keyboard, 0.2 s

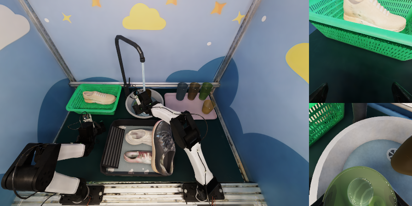R -99 724 562, -41 70 58, 81 0 58, 72. L -383 737 417, -27 47 84, 95 -2 32, 96. Camera 794, 1 77 64, 100 -2 0

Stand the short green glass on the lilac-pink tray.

R> d2 r33 s2 x5
